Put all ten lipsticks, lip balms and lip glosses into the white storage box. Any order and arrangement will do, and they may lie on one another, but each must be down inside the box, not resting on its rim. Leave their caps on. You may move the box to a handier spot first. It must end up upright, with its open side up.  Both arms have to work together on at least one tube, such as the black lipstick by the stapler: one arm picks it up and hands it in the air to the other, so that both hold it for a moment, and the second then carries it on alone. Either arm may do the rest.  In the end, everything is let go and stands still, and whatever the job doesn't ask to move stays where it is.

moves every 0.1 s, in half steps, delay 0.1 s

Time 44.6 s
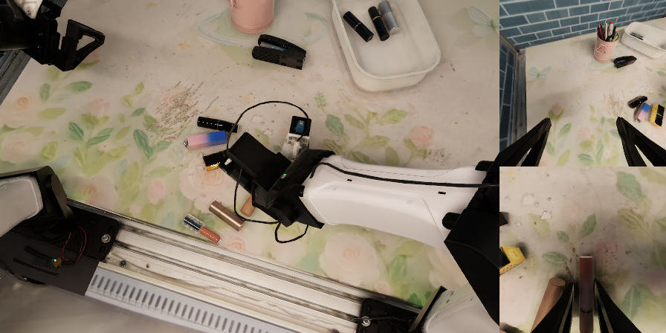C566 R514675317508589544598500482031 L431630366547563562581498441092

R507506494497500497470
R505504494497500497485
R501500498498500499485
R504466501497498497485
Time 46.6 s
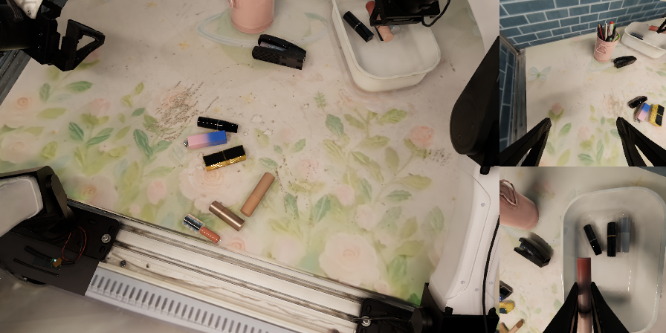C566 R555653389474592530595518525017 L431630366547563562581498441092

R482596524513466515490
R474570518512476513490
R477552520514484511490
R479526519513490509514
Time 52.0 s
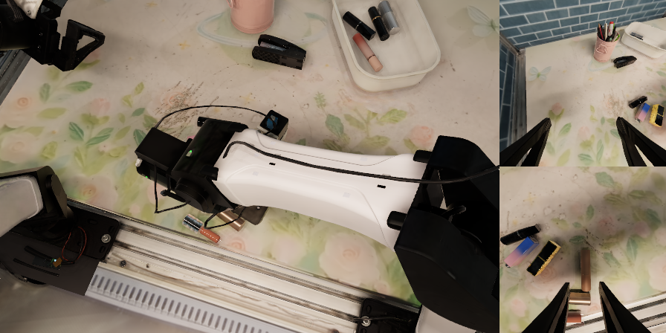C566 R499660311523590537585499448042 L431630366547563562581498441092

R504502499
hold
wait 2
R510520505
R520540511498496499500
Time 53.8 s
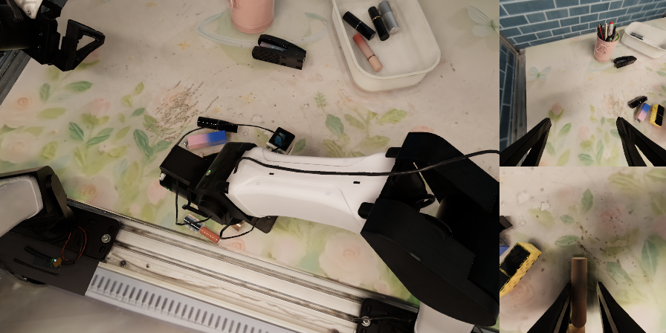C566 R503673312523590537586499449036 L431630366547563562581498441092

R497522503
R497522503
R499520502
R499520502
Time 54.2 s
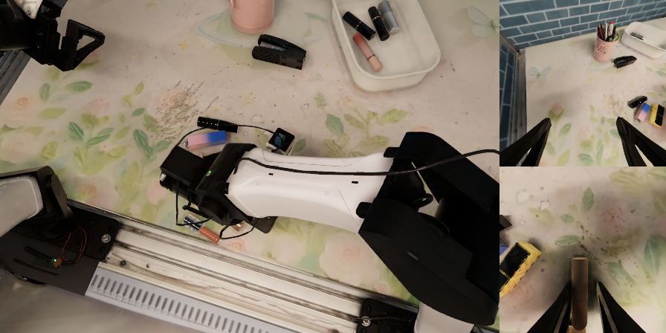C566 R503674312522590537586500449036 L431630366547563562581498441092

R499518502
R498514501
R500514500
R500510500498500499465
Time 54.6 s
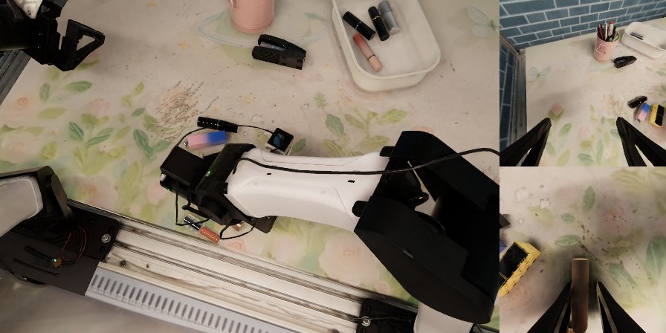C566 R503675312523590537587499450036 L431630366547563562581498441092

R500506500498500499465
R503504497497500497482
R505500494497500497482
R506468498497502497482
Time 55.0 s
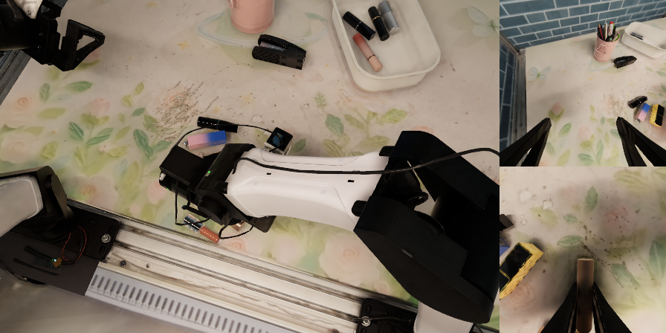C566 R502675312522590538587500450020 L431630366547563562581498441092

R509436502
R530398531498516499490
R549366558501528502490
R579364589499524502490
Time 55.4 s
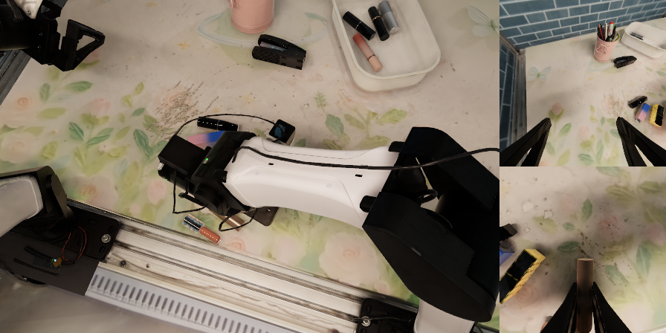C566 R505668315526590536585497447020 L431630366547563562581498441092

R598378598493514498490
R610408601488490493490
R606426604485470492490
R599440608485450492490
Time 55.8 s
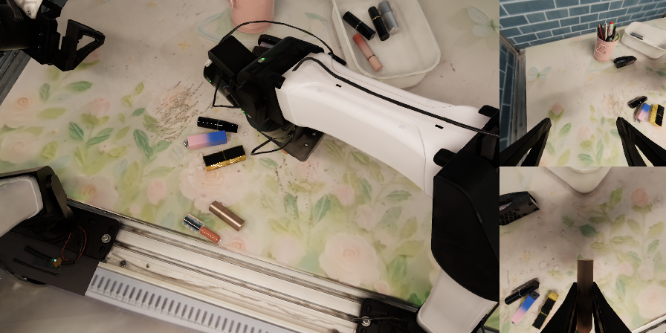C566 R518654332530590532577497436020 L431630366547563562581498441092

R591442617489436493490
R586452627493424492490
R581462637497418489490
R579482643500416485490
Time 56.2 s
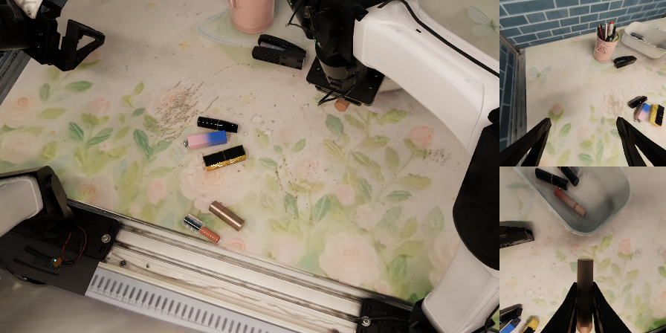C566 R539648349530591529587487452020 L431630366547563562581498441092

R577498650501418483490
R574516649504430484490
R573526651509440487490
R561544640510462493490
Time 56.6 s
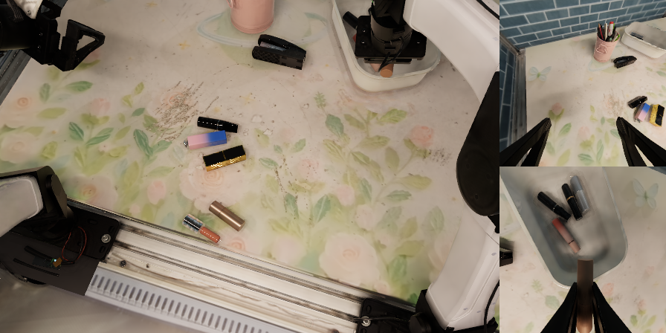C566 R559652371527590533596476485020 L431630366547563562581498441092

R551560627512480498490
R528566600513490502490
R510566576514494506490
R496546556516494506490
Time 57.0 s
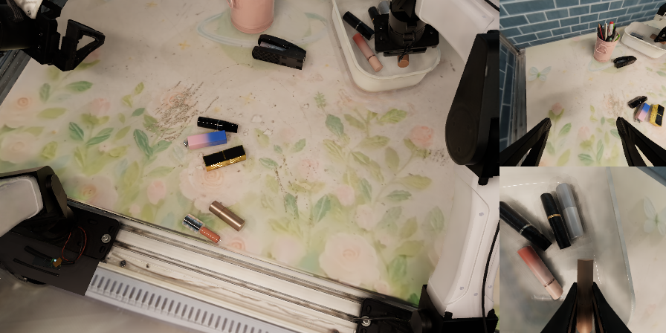C566 R570666385528590533596472494020 L431630366547563562581498441092

R489532547519494507490
R488514535516496506514
R490504528512496507511
R489496526511498507510
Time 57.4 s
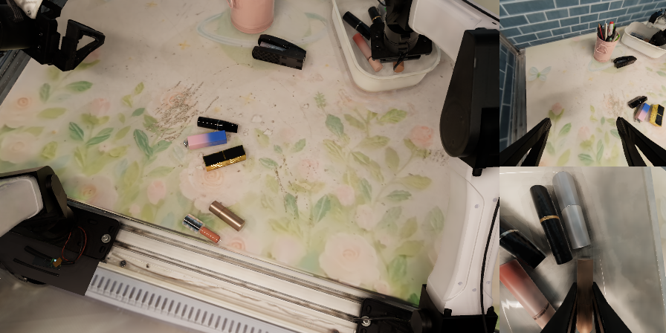C566 R571673389528589536596472494025 L431630366547563562581498441092

R485498521509496508500
R487498519508498506500
R487498519508498506500
R489498514506498507500
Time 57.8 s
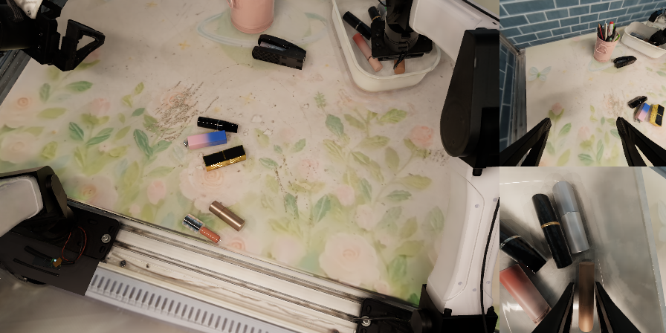C566 R570673390527588538596473494030 L431630366547563562581498441092

R491498511504498505500
R493498506
R497498505
R499498504
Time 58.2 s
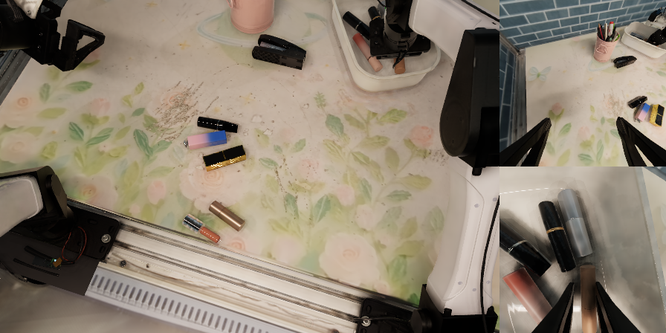C566 R570673391525588540597475495030 L431630366547563562581498441092

R499496502
R499496502
hold
hold
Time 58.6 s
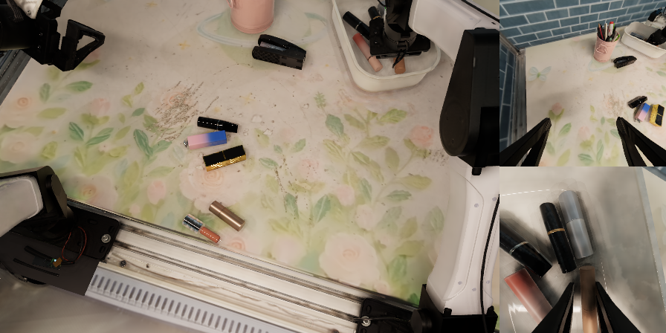C566 R569673391525588540597475495030 L431630366547563562581498441092

hold
hold
hold
hold
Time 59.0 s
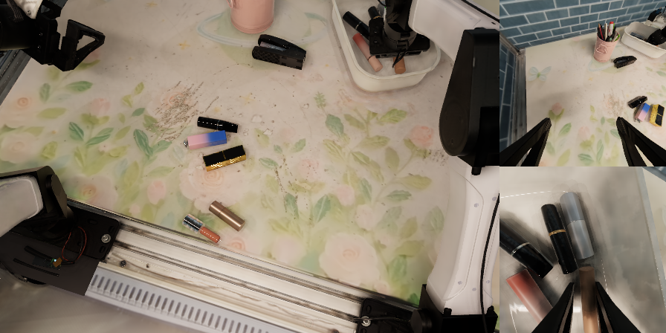C566 R569673392524588540597476495030 L431630366547563562581498441092

hold
R501466498
R499434496
R487384485501498502500
R476348470501496504500
R450340430502490506500
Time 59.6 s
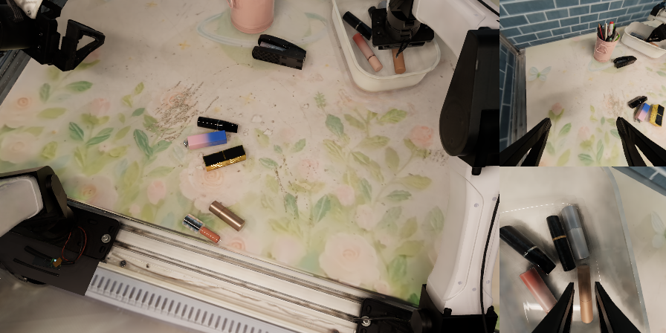C566 R569666392524589539597476495030 L431630366547563562581498441092

R423340402503484510500
R392380372502476512500
R380424357498472513500
R380470350493470512500
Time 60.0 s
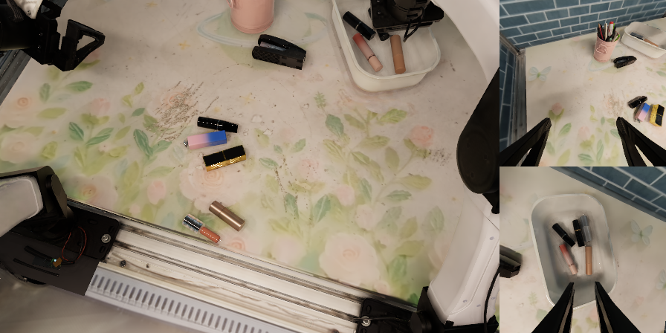C566 R560644383519588544598479501030 L431630366547563562581498441092

R383488355495468512500
R385494359498466513500
R384494364501464516500
R382496371503460518500
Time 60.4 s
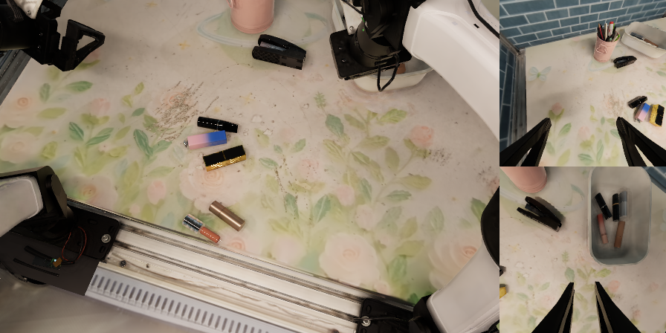C566 R539642356505591540596484523030 L431630366547563562581498441092

R382502372504458520500
R383510374501454518505
R383516374501452518505
R385524374499450517500
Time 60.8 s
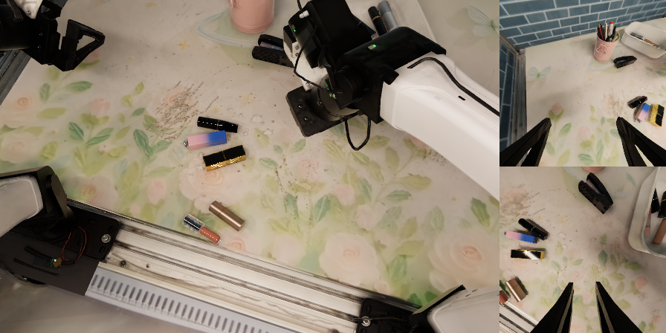C566 R520645335489592538588491547033 L431630366547563562581498441092

R385530374499450517500
R388538377498450515500
R388544379500450515500
R410550404502460512500
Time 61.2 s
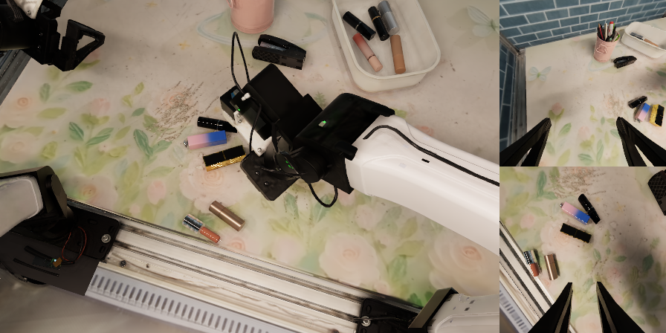C566 R501652314476592529570496571035 L431630366547563562581498441092

R428558426502470512500
R458544465503486510500
R479526485502494508500
R487504498502498508500
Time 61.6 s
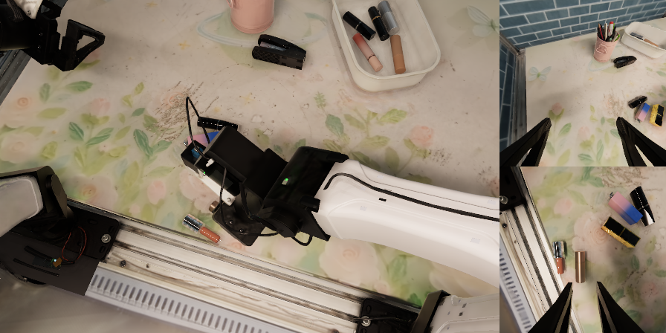C566 R492660302469592524557498582035 L431630366547563562581498441092

R491498498502500508500
R496500495
R498502494
R500502494
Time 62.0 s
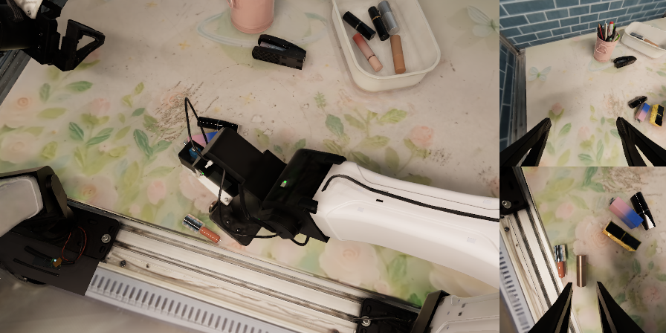C566 R490660303467591525557498582035 L431630366547563562581498441092

R500500494
R499496496
R499494498
R500492500
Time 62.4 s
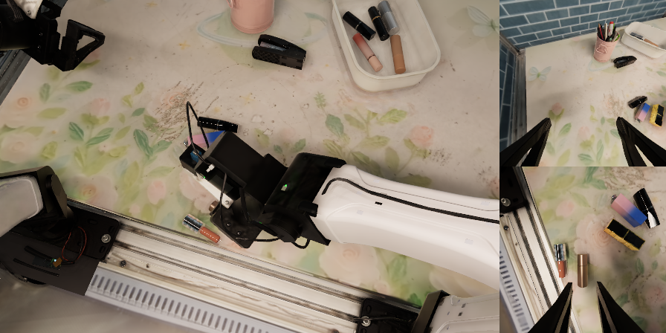C566 R490661302467591524557499582035 L431630366547563562581498441092

R500494500
hold
hold
hold
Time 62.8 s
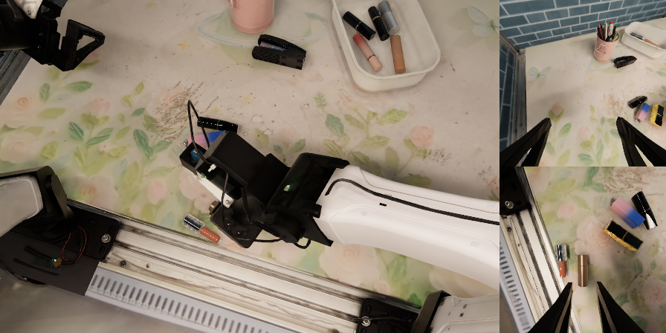C566 R490660302466590525557499582035 L431630366547563562581498441092

R495520506499502498500
R490542509499504498500
R490562509
R494580508
R496570507
R492552509
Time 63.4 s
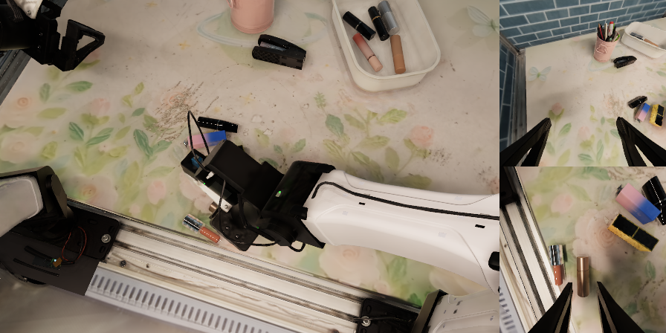C566 R490668302467591524558499582035 L431630366547563562581498441092

R491534511
R492528509
R498528507
R501530504
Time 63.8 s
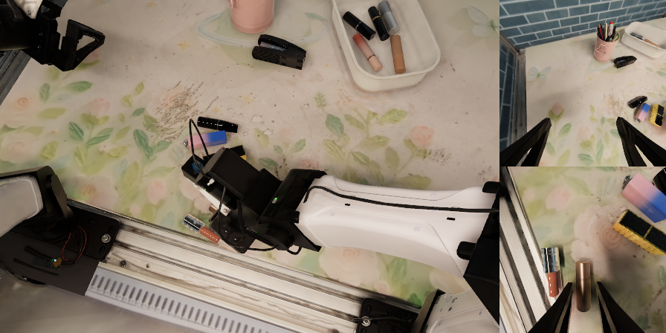C566 R489672303465590525558500581035 L431630366547563562581498441092

R503530503
R503530503
R503526503
R503522503
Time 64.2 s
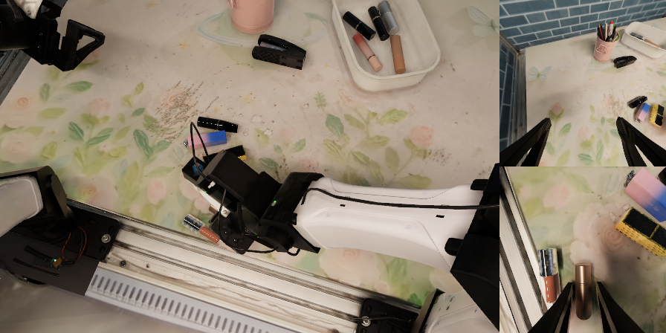C566 R488674303465590525558500581035 L431630366547563562581498441092

R505520503
R505518503
R507518502
R506518500
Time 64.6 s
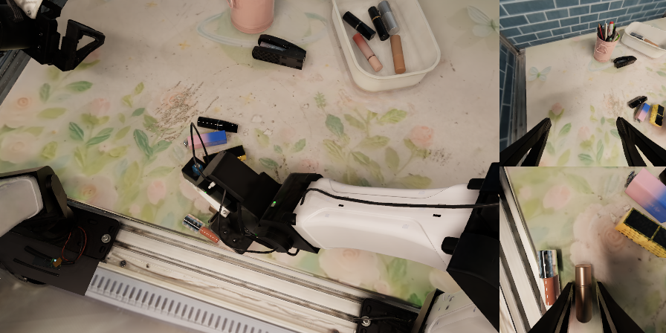C566 R488674303464590526558500581035 L431630366547563562581498441092

R506516500
R506514500
R508514498
R510514497498502494500
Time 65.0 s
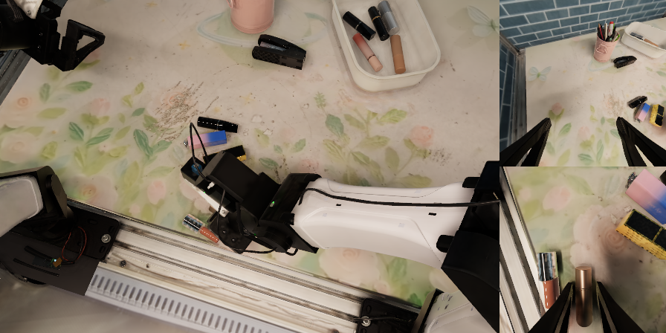C566 R488675303464590526558500581035 L431630366547563562581498441092

R510514497498502494500
R511514497498502494500
R511514497498500494500
R511514497498500492500
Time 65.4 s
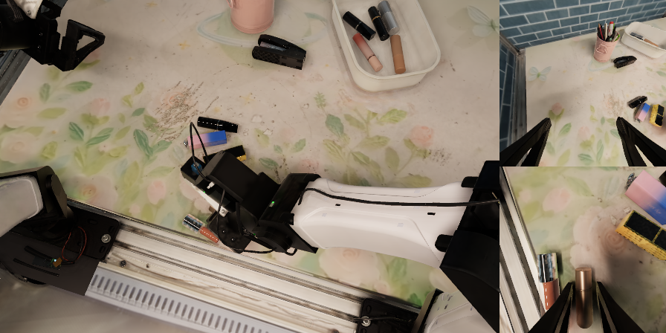C566 R487675304463589526559500581035 L431630366547563562581498441092

R510510497498500494466
R508506498499500496466
R508504498501500496481
R506500498501500496482
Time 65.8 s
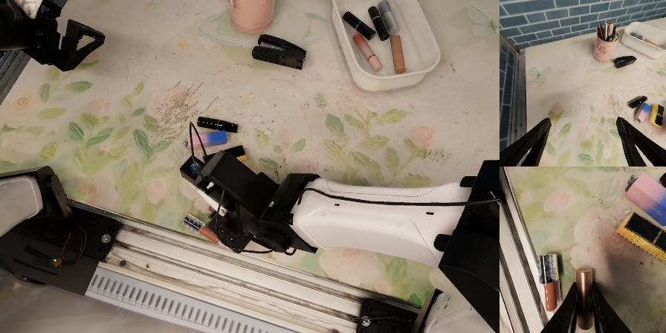C566 R487675304463589526558500581020 L431630366547563562581498441092

R509470502501500496482
R510438505
R535400531501508496490
R553364564504514499490
R574356599509522503490
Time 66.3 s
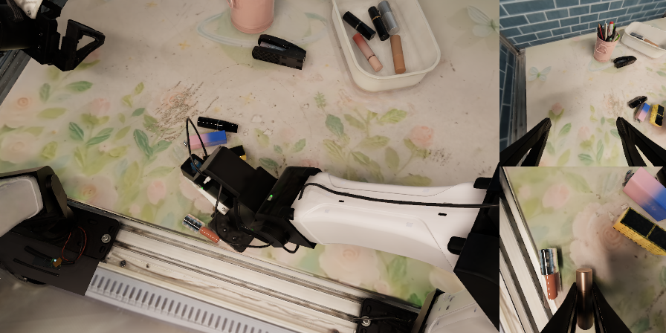C566 R490670304468591525560500580020 L431630366547563562581498441092

R591372615509526502490
R605404613505524496490
R608420610503522495490
R605428613503518497490
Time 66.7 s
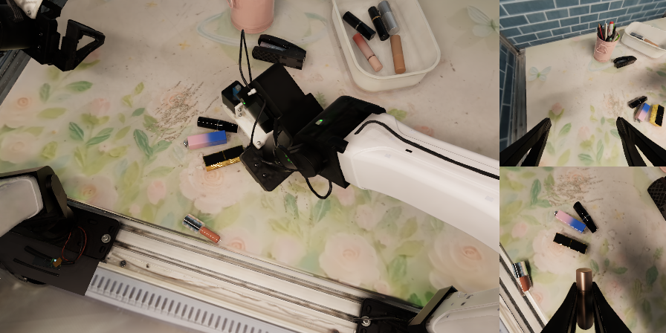C566 R505654324474590534574496567020 L431630366547563562581498441092

R602436616505514496490
R600450618505510496490
R600456618505508496490
R599462621506506498490
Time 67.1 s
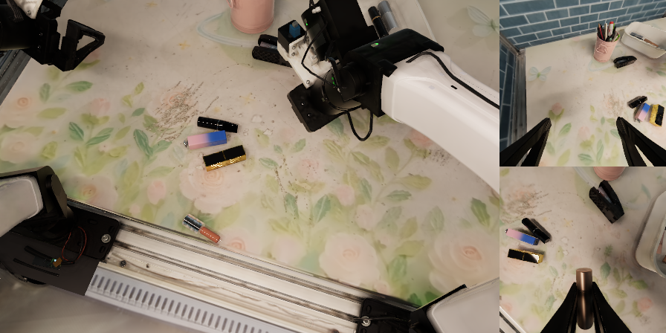C566 R523649344483591537583493555020 L431630366547563562581498441092

R598464625508504498490
R596474626508502498490
R596482626508500498490
R595500622508500500490
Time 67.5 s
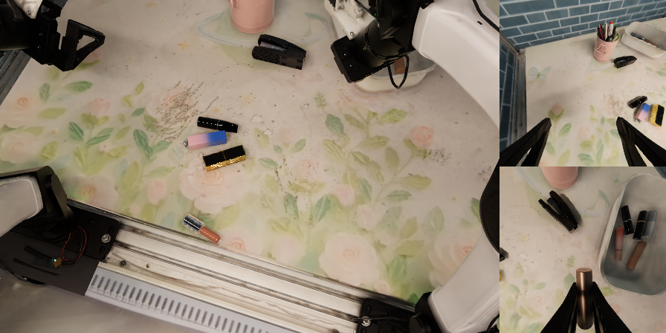C566 R541649365489591539588491547020 L431630366547563562581498441092

R595512620508498500490
R584534606508498500490
R571546598508496500490
R547552572509496502490
